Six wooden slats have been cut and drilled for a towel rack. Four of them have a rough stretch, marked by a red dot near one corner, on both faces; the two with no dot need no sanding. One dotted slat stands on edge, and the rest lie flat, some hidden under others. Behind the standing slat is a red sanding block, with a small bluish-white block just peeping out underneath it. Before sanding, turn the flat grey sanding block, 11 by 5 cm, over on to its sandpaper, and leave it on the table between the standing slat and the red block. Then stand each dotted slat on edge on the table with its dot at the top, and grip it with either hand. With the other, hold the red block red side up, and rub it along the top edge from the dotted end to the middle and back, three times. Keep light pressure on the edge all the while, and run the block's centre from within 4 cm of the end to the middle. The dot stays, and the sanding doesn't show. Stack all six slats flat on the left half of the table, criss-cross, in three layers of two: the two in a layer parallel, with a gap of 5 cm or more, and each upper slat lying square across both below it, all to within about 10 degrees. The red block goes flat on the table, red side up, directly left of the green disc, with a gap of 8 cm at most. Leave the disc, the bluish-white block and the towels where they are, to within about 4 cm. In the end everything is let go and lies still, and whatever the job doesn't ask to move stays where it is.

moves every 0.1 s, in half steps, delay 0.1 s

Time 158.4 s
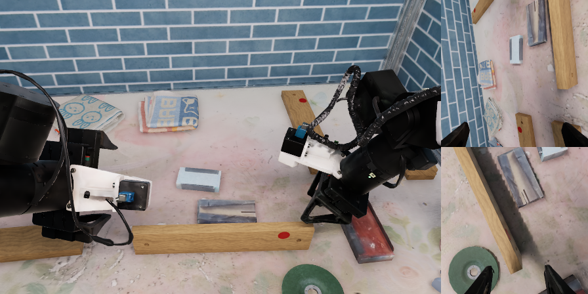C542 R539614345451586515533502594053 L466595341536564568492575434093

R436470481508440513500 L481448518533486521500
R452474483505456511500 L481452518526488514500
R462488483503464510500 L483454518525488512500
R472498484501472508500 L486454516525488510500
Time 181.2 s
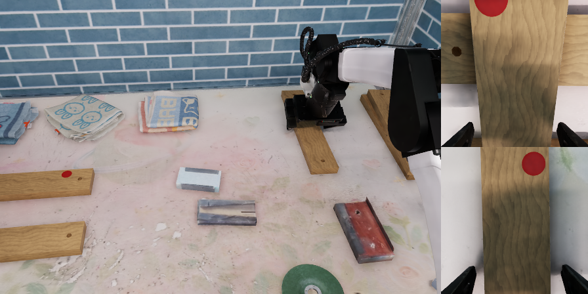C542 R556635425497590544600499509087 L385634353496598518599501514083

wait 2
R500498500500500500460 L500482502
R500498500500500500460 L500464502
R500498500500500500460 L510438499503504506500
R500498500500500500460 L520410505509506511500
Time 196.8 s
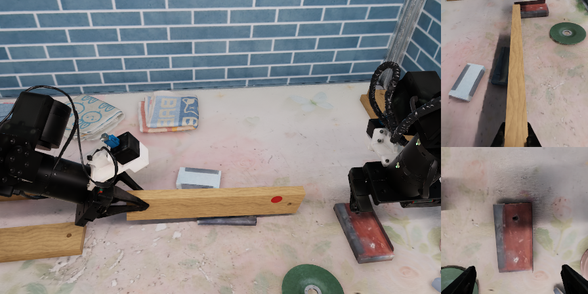C542 R570616348500595531599497511087 L476615347580557519517509402018

R492508513511498506500 L517504448485524474490
R492506511509498505500 L520504446485522476490
R493510507507498505500 L520512444483522475490
R494514503505498505500 L518518442481522477490
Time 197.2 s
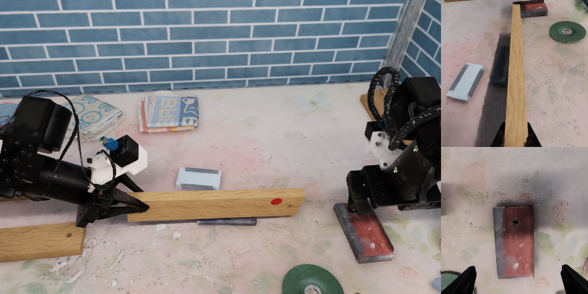C542 R570618349500594534599497511087 L476616348581555519515510402018

R494516503505498505500 L517520440479522479490
R494514503505498505500 L517514440481520479490
R494510503505498505500 L517506440481520477490
R494508503505498505500 L517502440481520477490
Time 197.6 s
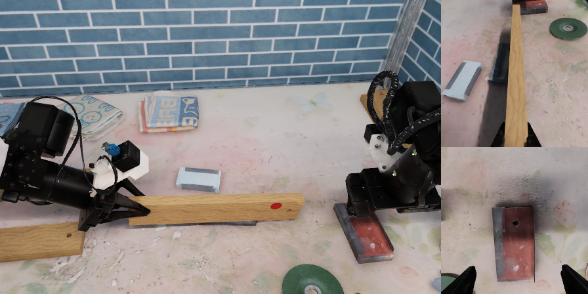C542 R570619349499594534599497511087 L476619348582555518515510402018

R494506503503498505500 L517500440481520479490
R494506501503498505500 L517502440479520479490
R494506501503498505500 L517502438479520479490
R496506501503498505500 L516500442479520479490
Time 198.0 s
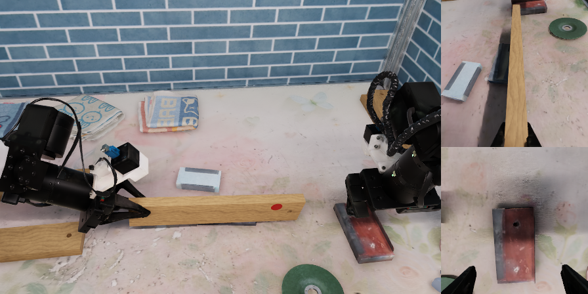C542 R569620349499594535599497511087 L476620347582554517514510401018

R496502501 L515492452482516481490
R497496504 L513486463486514482490
R498494502 L512484473490510484490
R500496500 L511484481494508487490
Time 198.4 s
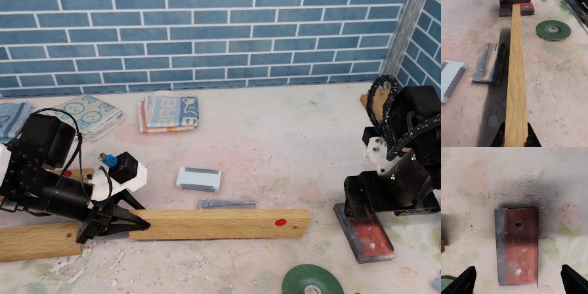C542 R569621349497593536599498512087 L477621342585552509509503400018

R502496500 L508486489495504489490
L505490493497502492490
L503494496
hold
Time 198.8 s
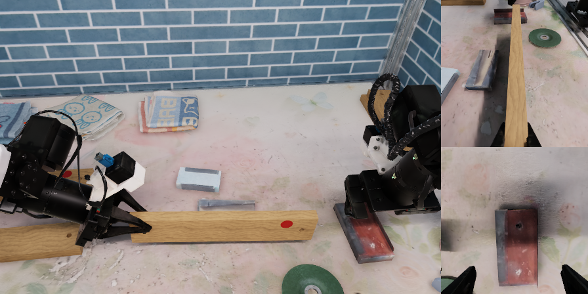C542 R569620349497593536599499512087 L478620340588548506506500400018

L499498504
L499498506
L499498506
L501498504
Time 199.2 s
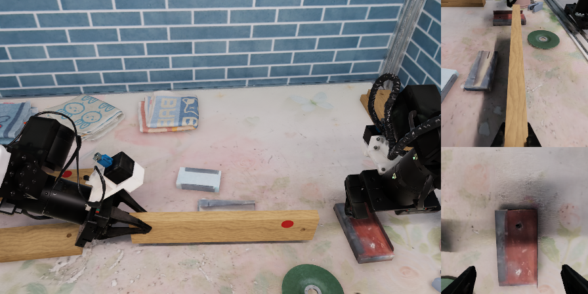C542 R569620349497593537599499512087 L478619340588547506506500400018

hold
hold
hold
hold
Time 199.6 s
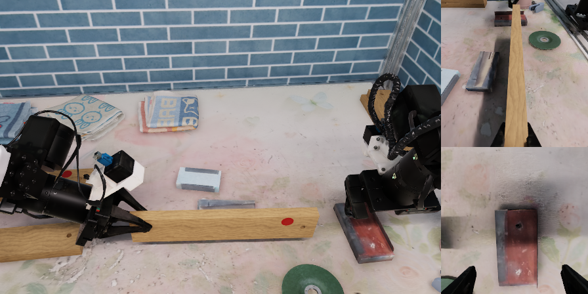C542 R569620349497593537599499512087 L478619341588547506507500400018

hold
R500518498 L498514500
R500534498498500500500 L498526500501502504490
R500558500 L496540499
R499574508 L496552499
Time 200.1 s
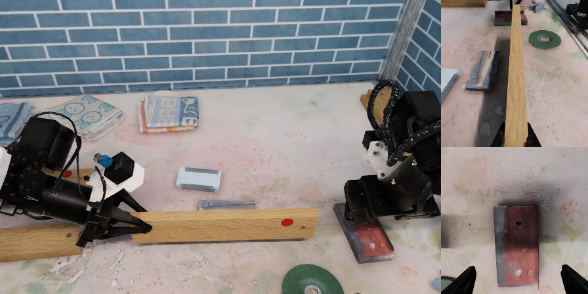C542 R569624348497594535599499512087 L478621340588547506507500400018

R498570512 L496550499
R498554518 L497542504
R499528524508500501500 L497528508506500503490
R499516524508500501500 L499520508508500503490
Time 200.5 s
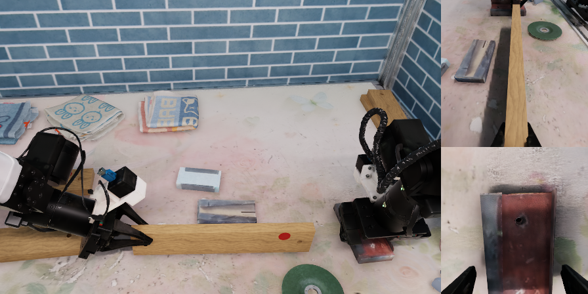C542 R569634347497594533599499512087 L478627340588548505507498400018

R498510518 L497516506506500503490
R497508510 L497514504
R497508506 L496514501
R497508504 L496512499
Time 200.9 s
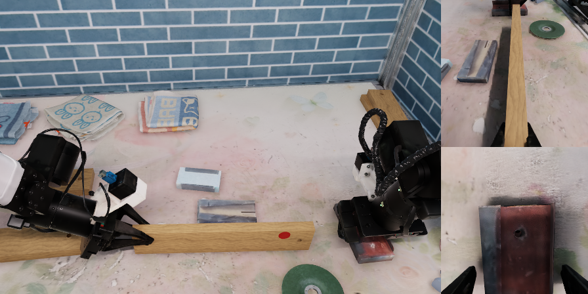C542 R569635349497593536599498512087 L478628340588547506507500400018

R498508502498498500460 L496512499
R498508502498498500460 L496512499
R498506500498500500460 L496512499
R498506500498500500460 L496510499
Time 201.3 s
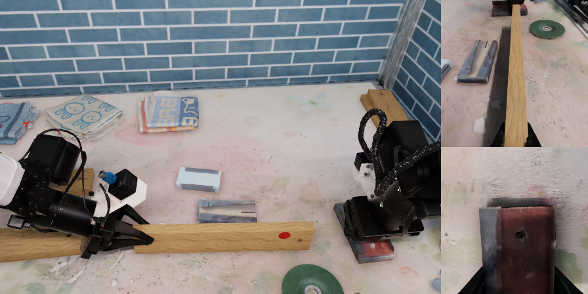C542 R569635349497593536599498512062 L478628341588547506506501400018

R498506500498500500460 L496510499
R500506500500500500460 L496510497
R500506500 L496508497
R500506500 L496508497
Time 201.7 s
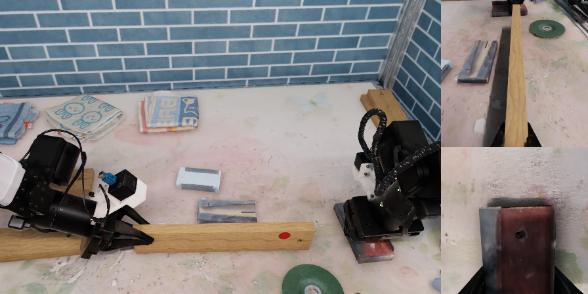C542 R569635349497593536599498512062 L478628341588547506506502400018

R499480506 L496508497
R499452510504500501490 L496508497
R493424507 L496508497
R485400504 L496508497
R486398498 L496508497
R466414483498502500490 L496508497
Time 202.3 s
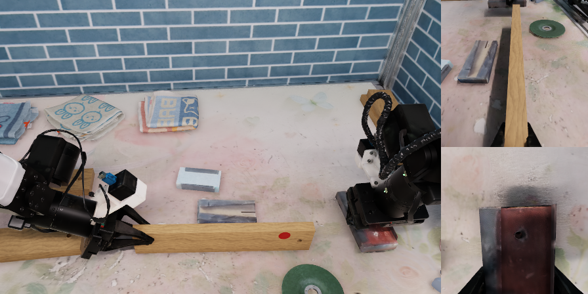C542 R568624351496592539599499513062 L478628341588547506506502400018

R450430469494506499490 L496508497
R448444466492508499490 L496508497
R446456468496512499490 L496508497
R441464472498518498490 L498506498
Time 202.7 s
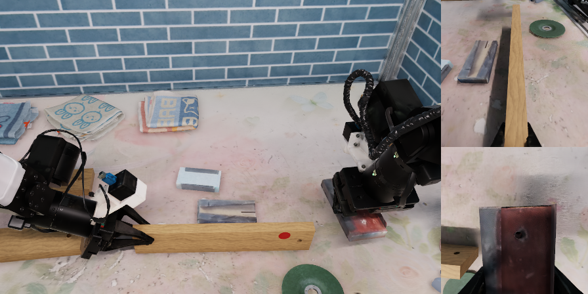C542 R558617348494593535599500516062 L478628341588547506506502400018

R433472474502518498490 L498506500
R450472485504518499490 L498506500
R463482493504520499490 L498506500
R470490496505520497490 L498506500
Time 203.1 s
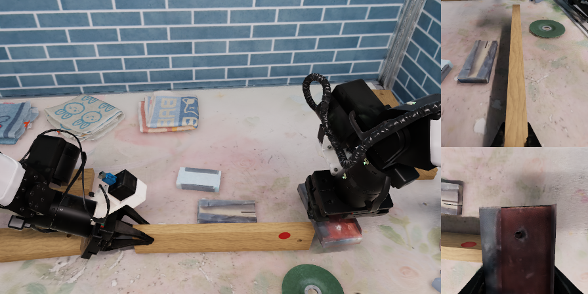C542 R548616343494594534599501515062 L478628341588547506506502400018

R468492496505516497490 L498506500
R472490500506514499490 L498504500
R479484505508512499490 L498504500
R481480509508512499490
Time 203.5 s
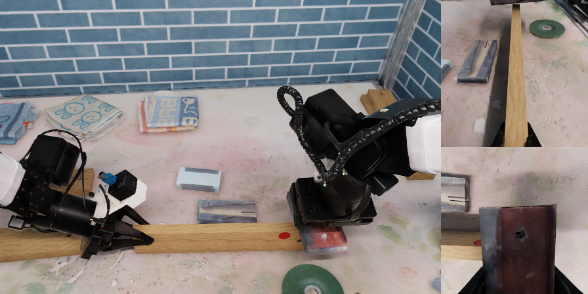C542 R542618341497595532599500511062 L478628341588547506506502400018

R484478512510510499490
R488484512508508499490
R492490511508508499490
R492494513508506499490
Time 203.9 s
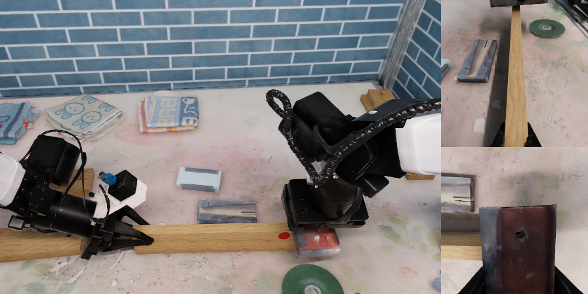C542 R540618340497595532600500509062 L478628341588547506506501400018

R490496513510506499490
R494494511510506499490
R499492510508506499490
R503492506506506497490
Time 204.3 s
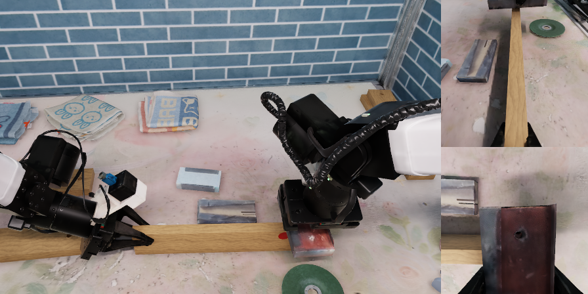C542 R538619341496594534600501508062 L478628340588547506506501400018

R505492505506504497490
R505492505506504497490
R505492505506504497490
R503492505505504497490
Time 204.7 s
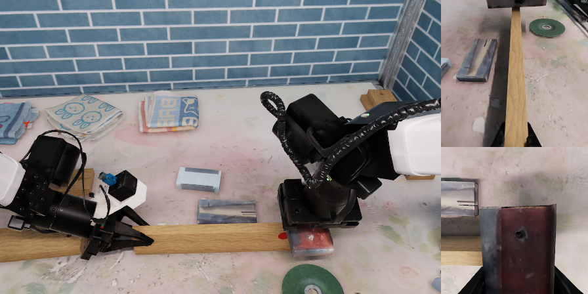C542 R538619341497594534600500507062 L478629340588548506506501400018

R504494503
R502494502
R502494502
R500496500
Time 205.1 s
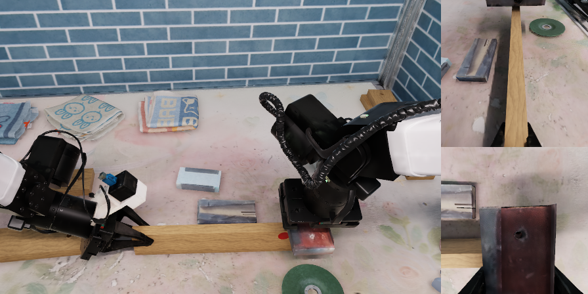C542 R539618342499593536600499506062 L478629340588548506506501400018

R500496500
R498496500
R500496500
R498496500
R498496500
R498496500
R498496502
